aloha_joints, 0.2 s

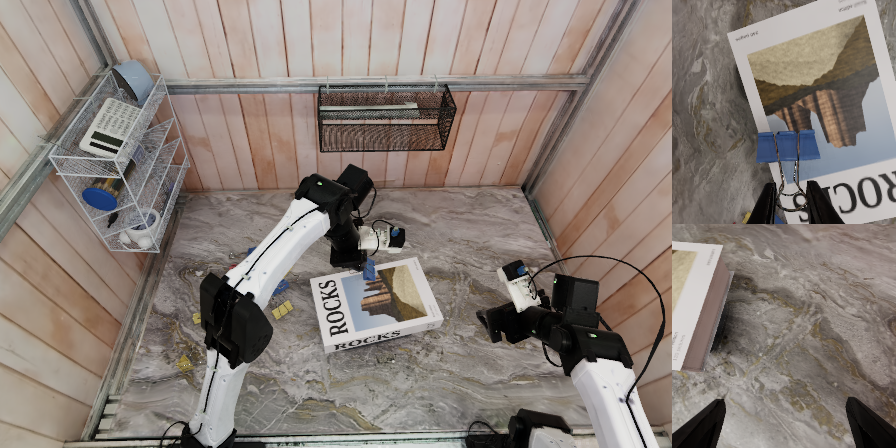R joints -12 47 38 -41 -21 -24, 248 -296 149, 65 23 -72, 33 -94 -1, 88. L joints -36 123 130 -83 15 58, 343 0 197, 4 -34 -94, -99 9 -8, 20. Camera -118 60 886, 64 -1 -77, -3 -100 -1
[-0.625, 2.144, 2.269, -1.452, 0.255, 1.012, 0.23, -0.217, 0.820, 0.655, -0.712, -0.369, -0.427, 0.99]

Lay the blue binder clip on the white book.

[-0.690, 2.236, 2.362, -1.421, 0.287, 0.971, 0.07, -0.217, 0.820, 0.655, -0.712, -0.369, -0.427, 1.00]
